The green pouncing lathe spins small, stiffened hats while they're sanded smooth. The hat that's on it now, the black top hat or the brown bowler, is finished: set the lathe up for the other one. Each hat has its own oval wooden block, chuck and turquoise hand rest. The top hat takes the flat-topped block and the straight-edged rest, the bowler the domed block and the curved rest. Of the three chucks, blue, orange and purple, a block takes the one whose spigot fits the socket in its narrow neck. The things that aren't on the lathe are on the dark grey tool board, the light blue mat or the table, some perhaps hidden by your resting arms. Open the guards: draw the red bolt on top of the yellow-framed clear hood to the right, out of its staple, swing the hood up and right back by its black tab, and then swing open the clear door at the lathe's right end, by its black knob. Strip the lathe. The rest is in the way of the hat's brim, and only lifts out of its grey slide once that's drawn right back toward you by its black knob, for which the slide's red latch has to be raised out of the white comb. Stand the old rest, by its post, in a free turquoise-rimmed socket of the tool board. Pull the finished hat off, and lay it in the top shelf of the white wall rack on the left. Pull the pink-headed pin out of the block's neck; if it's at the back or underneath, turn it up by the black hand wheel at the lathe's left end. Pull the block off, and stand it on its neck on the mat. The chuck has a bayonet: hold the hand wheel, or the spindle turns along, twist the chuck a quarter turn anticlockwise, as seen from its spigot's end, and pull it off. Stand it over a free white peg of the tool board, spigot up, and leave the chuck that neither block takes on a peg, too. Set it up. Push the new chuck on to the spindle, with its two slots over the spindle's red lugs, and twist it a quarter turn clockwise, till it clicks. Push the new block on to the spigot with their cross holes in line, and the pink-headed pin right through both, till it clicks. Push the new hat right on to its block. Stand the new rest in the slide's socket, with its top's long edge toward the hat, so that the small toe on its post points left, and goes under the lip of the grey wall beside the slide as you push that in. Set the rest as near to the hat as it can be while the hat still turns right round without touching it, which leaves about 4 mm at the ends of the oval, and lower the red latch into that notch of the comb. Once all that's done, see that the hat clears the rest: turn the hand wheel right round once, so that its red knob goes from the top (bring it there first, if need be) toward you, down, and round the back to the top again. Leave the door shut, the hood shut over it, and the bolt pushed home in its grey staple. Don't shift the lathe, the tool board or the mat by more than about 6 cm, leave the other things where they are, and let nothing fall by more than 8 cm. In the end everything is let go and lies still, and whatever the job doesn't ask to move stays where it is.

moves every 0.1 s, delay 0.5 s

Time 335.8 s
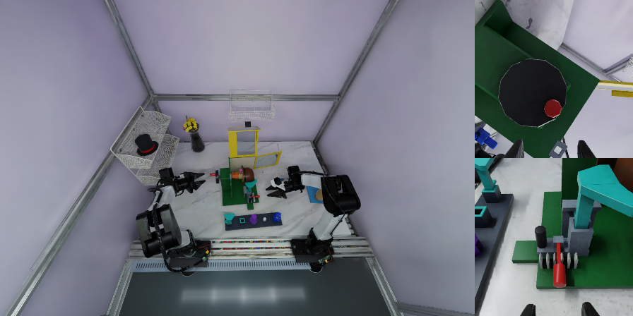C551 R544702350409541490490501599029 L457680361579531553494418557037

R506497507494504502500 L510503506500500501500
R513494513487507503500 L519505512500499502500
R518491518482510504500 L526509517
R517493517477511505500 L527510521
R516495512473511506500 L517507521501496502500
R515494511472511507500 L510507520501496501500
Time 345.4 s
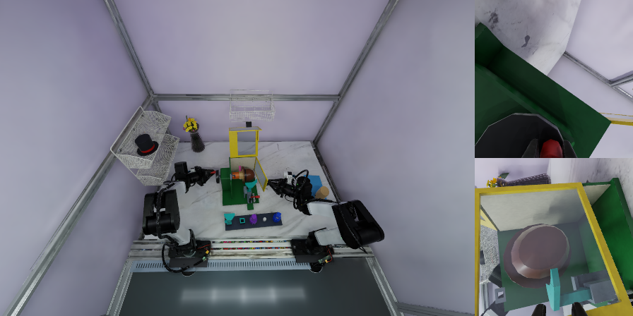C551 R544690359420523556516597483016 L468687374578534553495419558016

R491498491503495499500 L499491489504500500490
R492498491503495499500 L499491489504500499490
R492498491503495499500 L499494489503500499490
R492498491503495499500 L500497490503501499490
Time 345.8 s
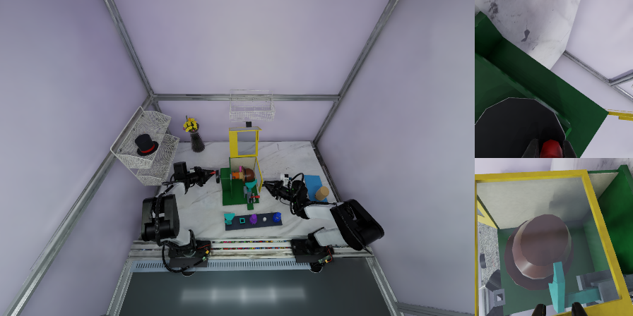C551 R539690358422522559515597483016 L468685372577535553495420559016

R493498491503494499500 L500500489503501499490
R494498491503494499500 L500500491503501499490
R494498491503494499500 L500500492
R494498491503494499500 L500500493
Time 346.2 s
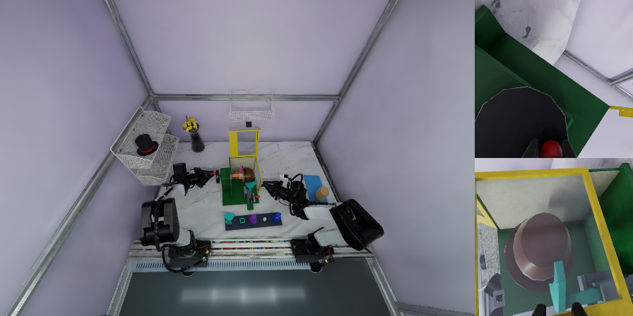C551 R539690357423522560515598483016 L468684370577535554495419559016

R494498491503494499500 L500500493
R494498491503494499500 L500500493
R494498491503494499500 L500500493
R494498491503494499500 L501500494
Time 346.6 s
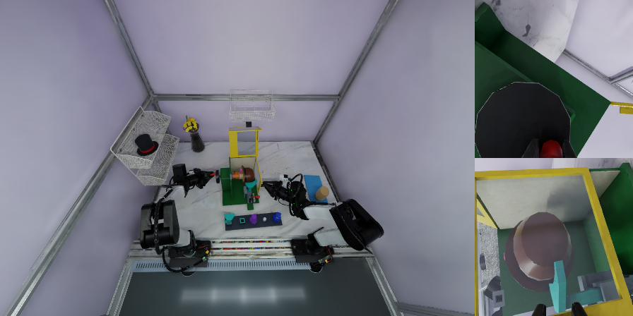C551 R538690357423522560515598483016 L468684369577534554495418558016

R494498491503494499500 L501500496
R494498491503494499500 L501500497
R494498492503494499500 L501500498
R494498491503494499500 L501500498
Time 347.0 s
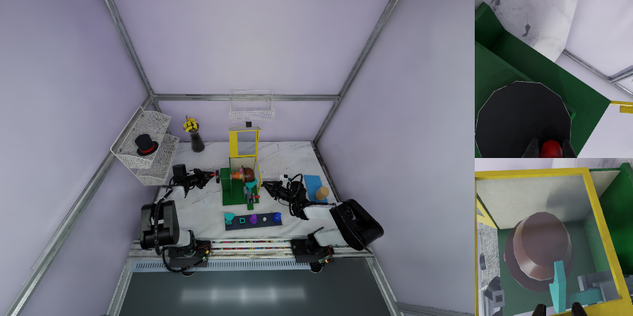C551 R538690357423522560515598483016 L468684368577534555495418557016

R494498491503494499500
R494498491503494499500
R494498491503494500500
R494498491503494499500
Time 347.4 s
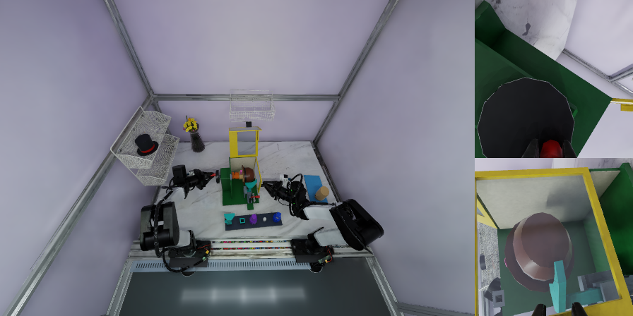C551 R538690357423522560515598483016 L468684367577533555495418556016

R494498491503494499500
R494498491503494499535 L501500499499500500525
R494498491503494499535 L500500499499500500525
R497497497503497500520 L500500500500500500518
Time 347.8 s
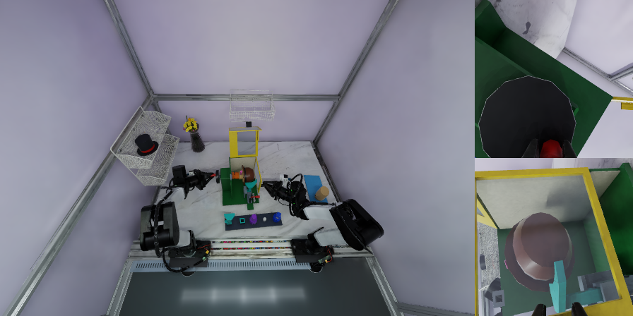C551 R538690357423522560515598483016 L468684367577533554496417556016

R503493507503503501500 L498500503
R504493509502504501500 L497500504501498502500
R504493508502504501500 L497500504501498502500
R503493508502504501500 L497500504501498502500
R503493507502503501500 L497500504501498502500
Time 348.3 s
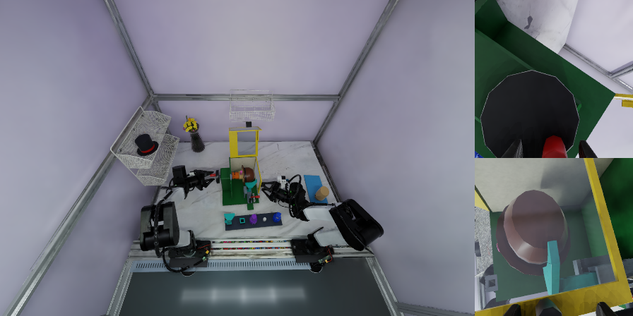C551 R536691353418523553517597485049 L469684366579532552495419558039

R514490498502503501500 L490496498
R525488489502502501500 L482493493
R533490478 L481490490503500502500
R534502470496498499500 L486486490504502501500
R525512471492496497500 L495484492508506503500
R517518474490495497500 L498483495511508504500
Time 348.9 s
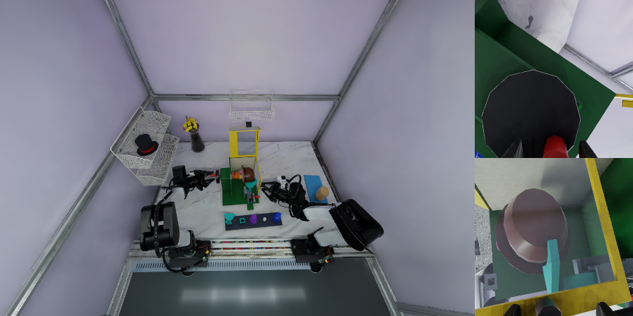C551 R537690354419521554517598486049 L469684366578533553495419558039

R505517480491495494500 L500481498516510506500
R500513485492496491500 L502480501519511508500
R496499490496499486500 L503480503521511509500
R494483496500501481500 L504481504520511509500
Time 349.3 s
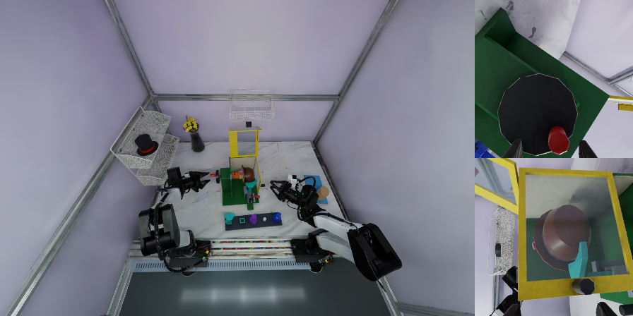C551 R549680350422513561513599495049 L462684364576534555495418557039

R494474499503503477500 L505483504520511508500
R498479501503505474500 L505484504519511508500
R502487501501507472500 L506486505519511508500
R504489501501508471500 L506486505519511508500
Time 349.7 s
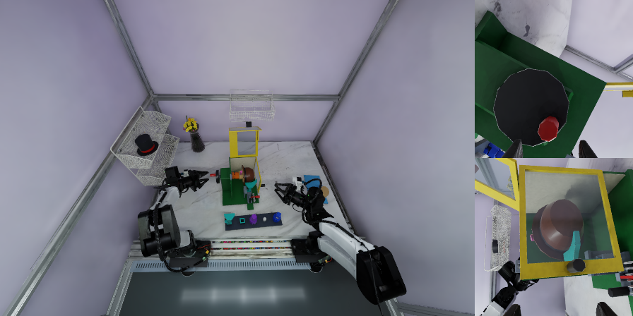C551 R551679346421518559519598494049 L462680364577533554506411545039

R504485502502508470500 L506486505519511508500
R504482503503508469500 L507485505519511508500
R504482504503507469500 L508484506520512509500
R505485505503507468500 L508484506521513510500
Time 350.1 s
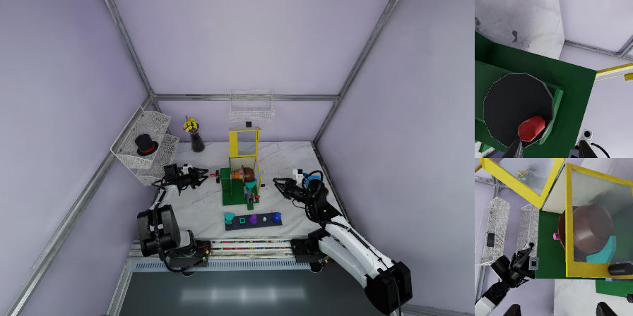C551 R547663346426525563536593506049 L462677366578531554518406528039

R506487505502506469500 L509483507523514510500
R505488505501505469500 L509483507524515511500
R505486505501503470500 L510484507524515510500
R503486504500502470500 L511484508524514510500
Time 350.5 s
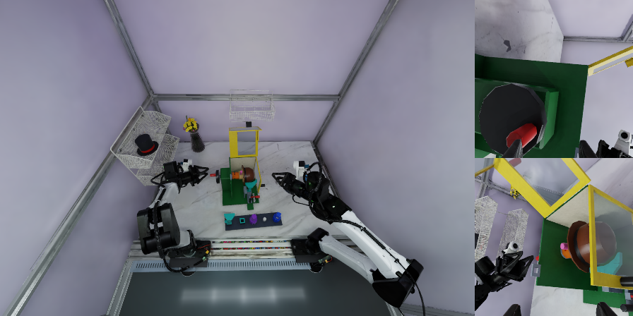C551 R545649346436534569557581513049 L462674368580529553528405510039

R502486504499501469506 L512484508523514509500
R501486503498500468506 L512484508522513508500
R505497501497500475500 L512483510521513507500
R509510498496501481500 L512484510520512506500
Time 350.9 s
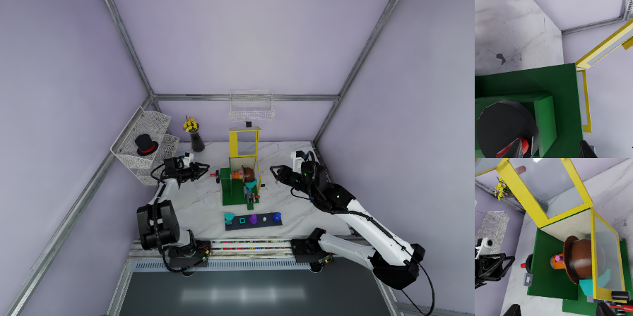C551 R542638349447544573576564516049 L463670371582528550539409486039

R512520495495502487500 L513484511518512505500
R508516496496501491500 L513485511517511505500
R504511497497501494500 L513485511516511504500
R502510497497500495500 L514485511515510503500
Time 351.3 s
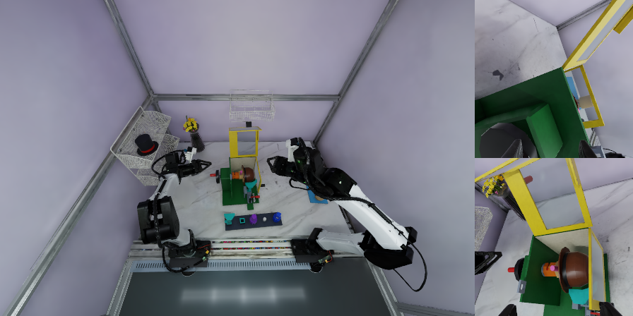C551 R539627352457552574587545519055 L465667374584526547545418464039

R501508498498500496500 L514486512514510502500
R500505500 L515486513513509501500
R499502500 L516484516513509500500
R499501500 L517483517513509499500
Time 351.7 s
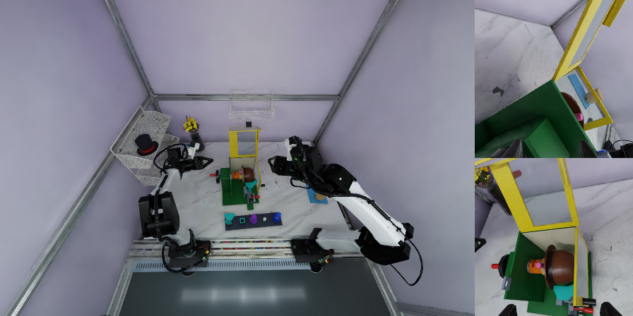C551 R542630351463557573591538517055 L468663379586525544547429448039

L520479522514510498500
L521479524514510498500
L521479524513510497500
L515484515510507497500
